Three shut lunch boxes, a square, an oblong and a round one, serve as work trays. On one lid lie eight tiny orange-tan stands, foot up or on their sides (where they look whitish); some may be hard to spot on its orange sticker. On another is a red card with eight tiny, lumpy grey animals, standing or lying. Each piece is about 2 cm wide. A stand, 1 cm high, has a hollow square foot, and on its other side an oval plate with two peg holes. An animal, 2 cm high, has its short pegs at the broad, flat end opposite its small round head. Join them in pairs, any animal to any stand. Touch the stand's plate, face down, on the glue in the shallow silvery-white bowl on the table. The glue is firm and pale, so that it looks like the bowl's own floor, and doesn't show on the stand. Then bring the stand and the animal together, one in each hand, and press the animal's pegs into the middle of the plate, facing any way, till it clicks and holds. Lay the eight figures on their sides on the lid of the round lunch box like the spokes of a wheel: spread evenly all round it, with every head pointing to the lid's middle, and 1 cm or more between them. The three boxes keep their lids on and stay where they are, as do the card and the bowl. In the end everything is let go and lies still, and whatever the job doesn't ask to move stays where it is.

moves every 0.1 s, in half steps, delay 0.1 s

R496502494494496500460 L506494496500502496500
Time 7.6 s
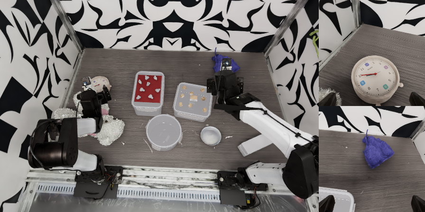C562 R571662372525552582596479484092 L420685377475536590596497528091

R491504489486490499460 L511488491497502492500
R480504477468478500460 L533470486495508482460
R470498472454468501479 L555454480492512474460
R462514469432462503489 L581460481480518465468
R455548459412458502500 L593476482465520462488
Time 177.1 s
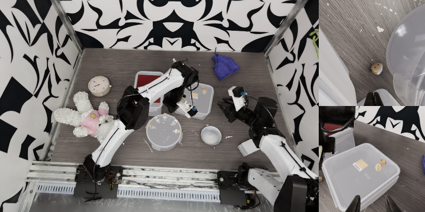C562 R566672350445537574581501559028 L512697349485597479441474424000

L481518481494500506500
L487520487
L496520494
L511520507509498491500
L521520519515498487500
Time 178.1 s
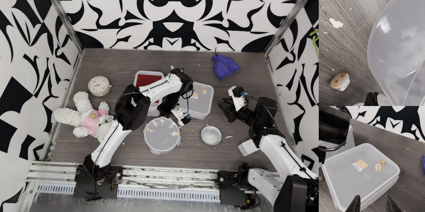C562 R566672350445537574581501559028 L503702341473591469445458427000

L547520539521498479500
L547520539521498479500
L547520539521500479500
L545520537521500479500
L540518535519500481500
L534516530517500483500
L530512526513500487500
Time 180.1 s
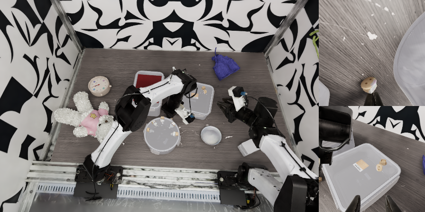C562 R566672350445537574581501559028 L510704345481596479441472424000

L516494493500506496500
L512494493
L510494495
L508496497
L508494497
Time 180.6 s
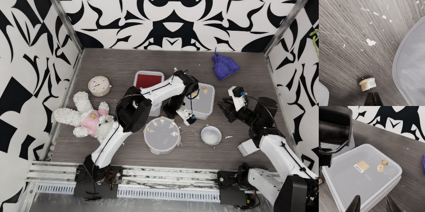C562 R566672350445537574581501559028 L511704344481596479440472425000

L508494497
L508496497
L506496498
hold
hold
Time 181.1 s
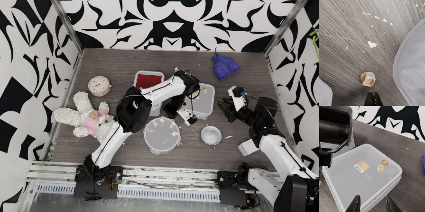C562 R566672350445537574581501559028 L512703344482596480439474426000

hold
L496502498
L496502498
L496502498
L496502498
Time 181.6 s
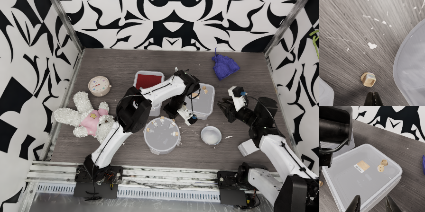C562 R566672350445537574581501559028 L513703343483596480438473426000

L496502498
L494502500
L494502500
L496502498
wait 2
L498502500504492500500
L496502502508484497500
L496502504514472495500
L503498510519464491500
L507500514519464489500
L513496521521466487500
L516494523517476487500
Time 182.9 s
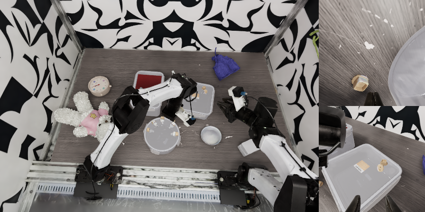C562 R566672350445537574581501559028 L510705341485597481449476417000

L516492523513484489500
L513492521511490489500
L511490517509492491500
L509490515507494491500
L509488515508494493500
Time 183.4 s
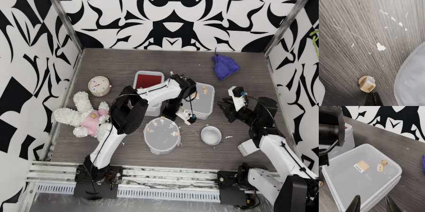C562 R566672350445537574581501559028 L511706342488598484455480413000

L509488513508496493500
L507488512508496493500
L505490510506498496500
L502494506
hold
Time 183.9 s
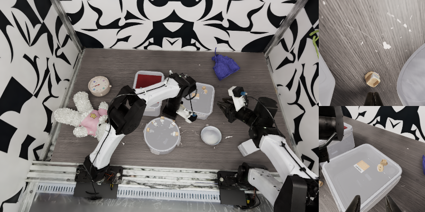C562 R566672350445537574581501559028 L512704344491599487456484412000

hold
hold
hold
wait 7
L498504498
L498504498
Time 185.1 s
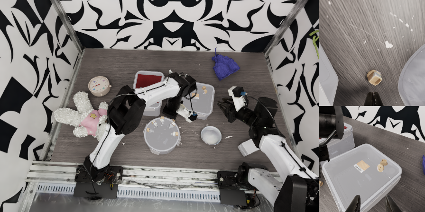C562 R566672350445537574581501559028 L512704344492599487456485411000

L498506498
L498504498
L498504496
L498504498
L498508496
L498512496496500502500
L496514496
L498516496
L500510496
L504508496
L509508491498502500500
L515506487498504500500
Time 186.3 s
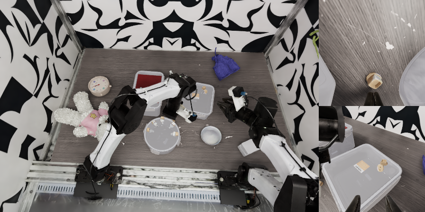C562 R566672350445537574581501559028 L512705344490599486456484412000

L519504487500506498500
L525502482500508498500
L527502480500508498500
L527502482502508498500
L521502483500506498500
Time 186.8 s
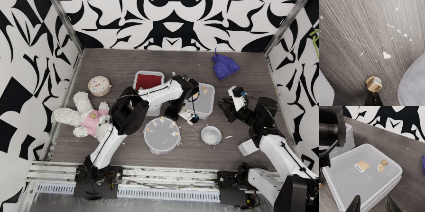C562 R566672350445537574581501559028 L515706342490599487453484413000

L517502485
L513504491
L510504493
L508504493
L508502493
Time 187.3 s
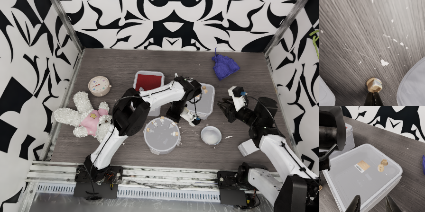C562 R566672350445537574581501559028 L516706341490599487452484414000

L508502493
L506502494
L504502494
L502502496
L502502496
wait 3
L500502496500502500500
L500502494
L499502492
L499502492
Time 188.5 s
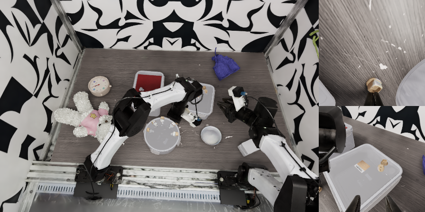C562 R566672350445537574581501559028 L517706340490599488451484414000

L498502494
L498502494
L498500494
L498498494
L498496494
L498492494500502498500
L498478496502502496500
L498464496504502494500
L498436496509502487500
L498408500513502481500
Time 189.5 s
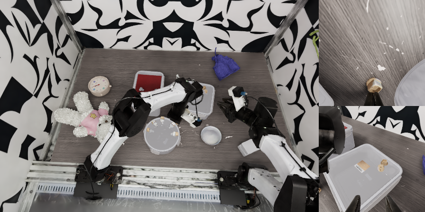C562 R566672350445537574581501559028 L517706339490599487451484414000

R492502495500496500500 L502372506520500473500
R483504491500494500500 L505350514526500466500
R452510473506486498500 L489348493528496466500
R425518457514480497500 L472356470530490468500
R400532441520474499500 L447394431528488476500
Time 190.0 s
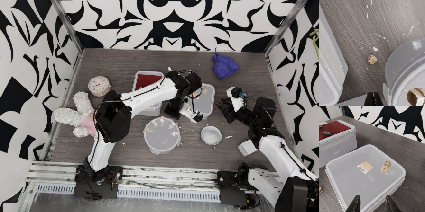C562 R560673347440536571576499565028 L515683336507600499450502413000

R394536439524478502500 L436424408527486480500
R396544447518480505500 L427456397527488482500
R401546459512484505500 L427472399527486478500
R421558485502496502500 L429484403528490470500
R436572500492506499500 L434486406528492462500
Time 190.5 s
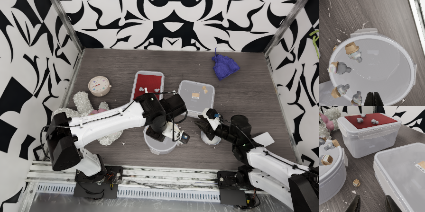C562 R538686333426535558561496579028 L500676312513599508451513414000

R451566519494512498500 L442502414525498458500
R456550531500516502500 L450516419521502456500
R461528539504514504500 L477548461515492485500
R463512539506510506500 L502568500509482509500
R482508525502508504500 L524566528508478524500
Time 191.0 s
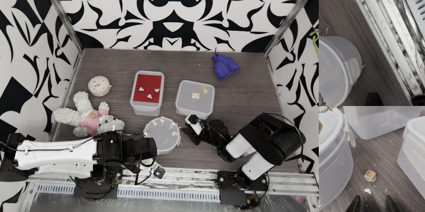C562 R527704334429545555561500579028 L485684291525596513448525418000

R491510513 L522564531506482528500
R496508504 L518532527507488514500
R496504500 L518508527508490501500
L522488525509492491500
L522482525509494489500
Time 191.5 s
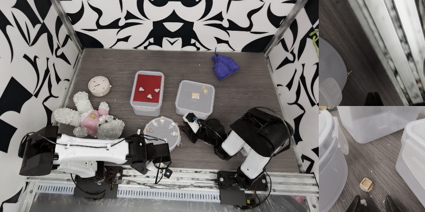C562 R526704336430544556563500578028 L485696292504599513448513416000

R500504498 L522480525509494489500
R500504498 L520480525509494489500
R500504498 L520482523509494489500
L518482523509494489500
L515484519509496491500
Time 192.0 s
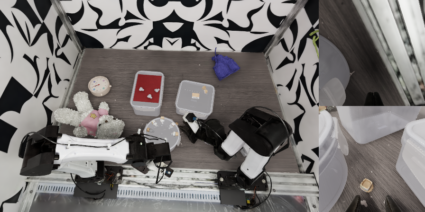C562 R525704336430543557563500578028 L486696293505599514449515415000

L511486513505496492500
L507490508504498494500
L504494504
hold
hold
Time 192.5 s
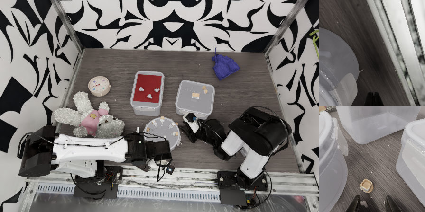C562 R525704336430543557563500577028 L488694295508598517451519415000

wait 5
R498504498498498498500
R494504496
R486506497498494498500
R482506497498494498500
R478506507500494498500
R475506512
R473502520
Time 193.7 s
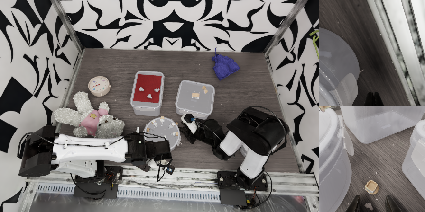C562 R523706335429544555561501579028 L488694295508598517451519415000

R473498522502496502500
R479496519
R483498515
R489496509
R490496507
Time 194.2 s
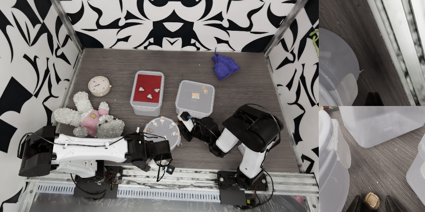C562 R520706338428544554561500580028 L488694295508598517451519415000

R492496507
R492496507
R492496507
R492496505
R494496504
hold
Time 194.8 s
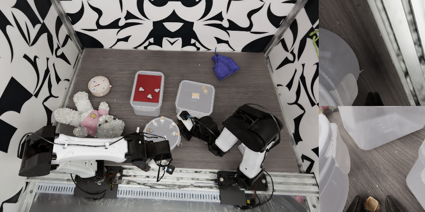C562 R519706339428543554560500580028 L488694295508598517451519415000

hold
hold
hold
R500500500502498500491
R500500500502498500491
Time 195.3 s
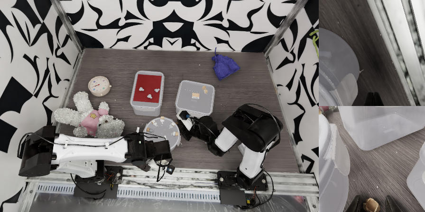C562 R519706339428544554560501580024 L488694295508598517451519415000

R500500500502498500485
R500498502502500500490
R500498502502500500493
R500498502502500500493
R502496502502500502494
R504494500
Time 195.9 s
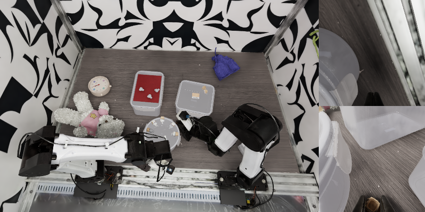C562 R518706339428544553559500580016 L488694295508598517451519415000

R512492493
R519492487500502500490
R531490480500504500490
R535486478500506500490
R531486482
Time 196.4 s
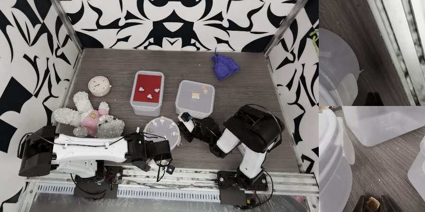C562 R521706336428544553560501580016 L488694295508598517451519415000

R525484488
R516488495
R510490497
R506492498
R506494498
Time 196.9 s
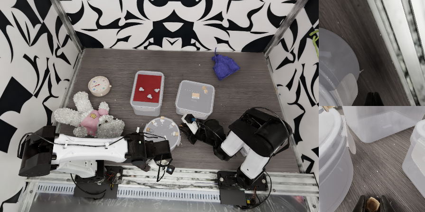C562 R524705334429544554561501579016 L488694295508598517451519415000

R506494498
R506494498
R504494498
R502496500
hold
hold
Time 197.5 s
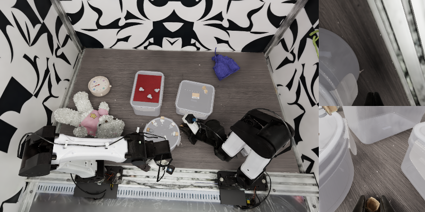C562 R525704334428543555561500579016 L488694295508598517451519415000

hold
R504496502500502500506
R506490502502504502500
R514472503508506505500
R522458505511508507500
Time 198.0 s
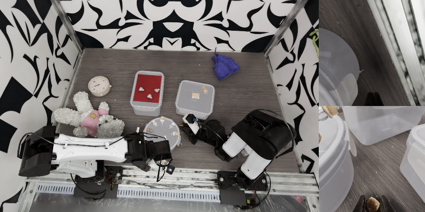C562 R525703334428543555561500579017 L488694295508598517451519415000

R529434512517510511500
R529416518523510514500
R528416522521508511500 L502502504500498502500
R525426520515504507500 L504504506
R522436531508502501500 L507506512500494506500
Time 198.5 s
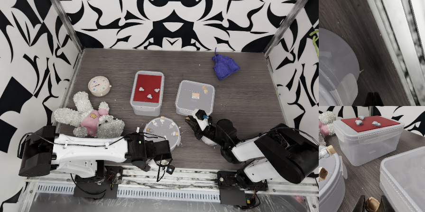C562 R531686337430526566567494574017 L488694295509598517451519415000

R517444543504500498500 L509508517499492508500
R514468559493500490500 L509510521499490508500
R515490569483502487500 L507508520498490506500
R513518569473500486500 L505506518498492506500
R510540565467500484500 L505506516498492504500
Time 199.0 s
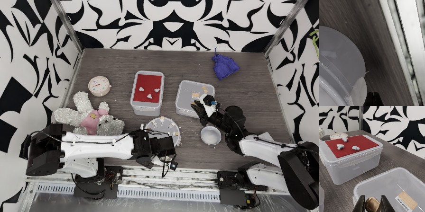C562 R537673350433522571571491569017 L490694298506598517455518413000

R505562550467498486500 L505506516498494504500
R502570536469498488500 L505506516498494504500
R499564522475498492500 L505506514500494504500
R499554516482498493500 L505506514500494504500
R497536512488498495500 L503506510500496504500
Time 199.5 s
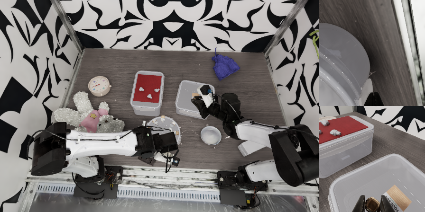C562 R539683359437539568573498569017 L491694300504598518458518411000

R495526510490498497500 L503506510
R495516508494498498500 L500504506
R495510508 L500506506
R494508506 L498502500
R494504506 L494500496500500500500
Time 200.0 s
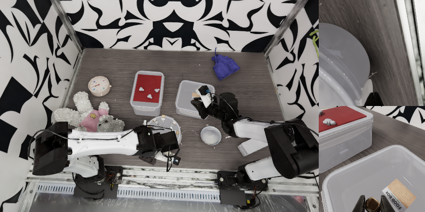C562 R539687359438543566573500569017 L492694301504598518459518411000

R494504506498498500514 L494486494502500494500
R494504506498498500511 L494472494503500486500
R494504506498498500506 L491440509502490474500
R494502506 L483416521502478466500
R500494500502496496500 L484422565494454476500
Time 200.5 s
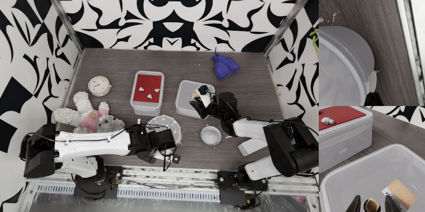C562 R539687360438543565573501569028 L493688302515597520463524410000

R504488494503496490500 L489432603487434491500
R509480485504492476500 L503458634476424504540
R513468481508488463500 L506482642469422512540
R515474483503482450500 L503496640467428510527
R517498483494478438500 L503494636468432504500
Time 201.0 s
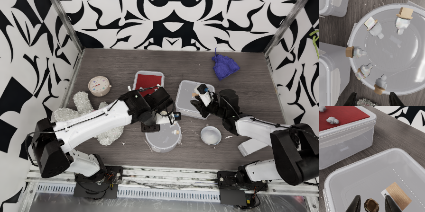C562 R539683360439547564569491572027 L493675329512597520509519402040

R516528477481472429500 L505490634472438498500
R516542467473466424500 L507486634476442494500
R518546463467460422504 L508494624479452491500
R521548456463456420500 L508500612483460489500
R525544452457448421500 L503516568484474495500
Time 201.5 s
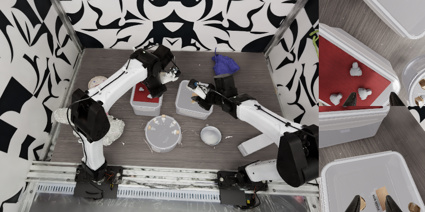C562 R539679362452573549544471585031 L497670366511598516551508414040

R529538448455444423500 L502530534484484499500
R529532450451440427500 L500532500484494503500
R528528446449436429500 L499526488486498503500
R523524454454442441500 L501516488490500501500
R519520461459450451500 L501512490492500501500
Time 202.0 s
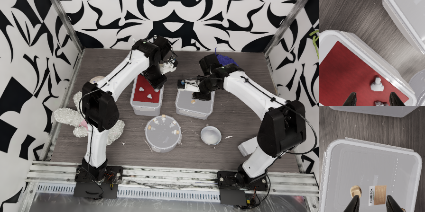C562 R538680364474594519502480598031 L497673372511599513556504418040

R520518463468466464500 L503512492494500500500
R518514465476476476500 L503512492494500500500
R518512463481486483500 L501512492494500500500
R516510467485492487500 L502512494
R512510471487494489500 L500510496
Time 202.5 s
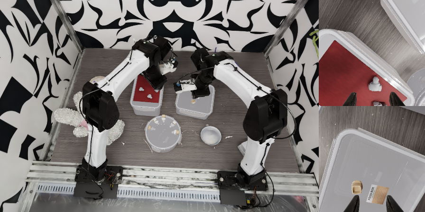C562 R539681363482598508487489599031 L497673371511599511557503418040

R510510473489496491500 L500506498
R508510475489496491500
R508510477489496491500
R507508480491498493500
R505506486494498494500
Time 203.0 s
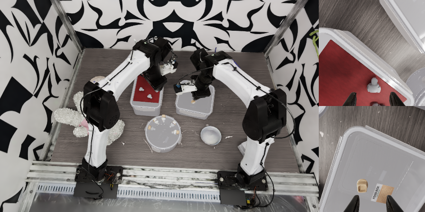C562 R540682361485599505485493599031 L497674370511599509557502418040

R503502492
R504502496
hold
hold
hold
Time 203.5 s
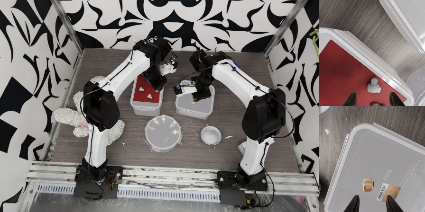C562 R540682360487599502484495599031 L497674370511599509557502418040

R500500498500502500500
R502502496500504500500
R502508494498506500500
R501512492496508498500
R499522492494506498500
R500528494492506497500
R498534494490504497500
R498534494490504497500
R498524494494504498500
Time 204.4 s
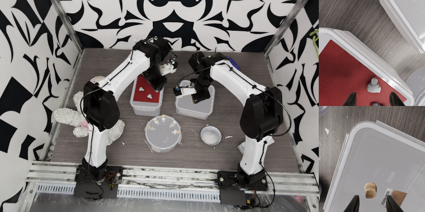C562 R540686359489599499485500599031 L497674370511599509557502418040

R498512496
R498506496
R500506498
R500506498
R500506496
R498506498
hold
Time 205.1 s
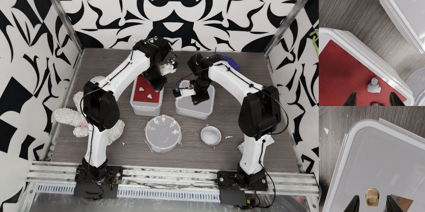C562 R540688358490599497486502599031 L497674370511599509557502418040

hold
hold
hold
hold
R500498498498500500469 L500502500
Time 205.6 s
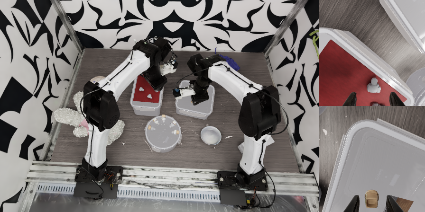C562 R540689359489599497487501599031 L497674370511599509557502418040

R500498498498500500469 L500504500
R500498498500500500488 L502512500498500502500
R500498498500500500489 L502518498496500504500
R502482496506502504489 L502526498494500504500
R504466496513504507490 L502528500494500504500
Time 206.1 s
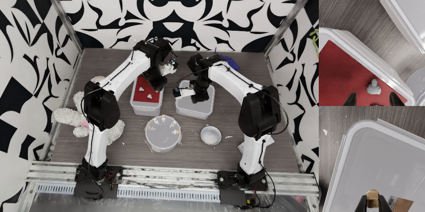C562 R540689359489599497487501599012 L497675371510599508557501418040

R520450463525510512490 L500524500494500504500
R534434436535516518490 L502520500
R554446402542520521490 L502514498
R559466396546524523490 L500508498
R561520394537524520490 L500504498
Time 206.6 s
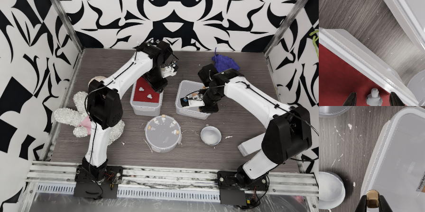C562 R548683342484598509493490599012 L497679371508600505556500417040

R561558398527524516490 L500504498
R546584433504520506490 L500504498
R530596462484516495490 L500504498
R508572499480510493490 L500504498
R501556512482506493490 L500506496
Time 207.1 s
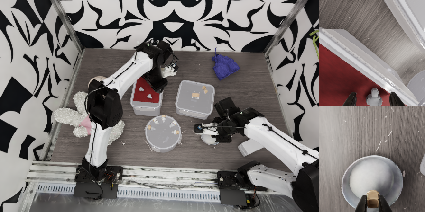C562 R559698319484598510504490599012 L497680371508600505556500417040

R499528516492504497490 L500504496
R497516518496504498490
R495508520498504500490
R495508522500504500490 L502496500
R497508518
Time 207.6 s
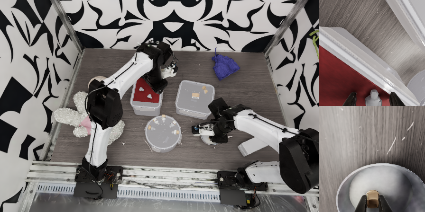C562 R560705318489599499505502600012 L497681370507600504557500418040

R497508516502502500490
R497508516
R497508516
R499508518
R499508518
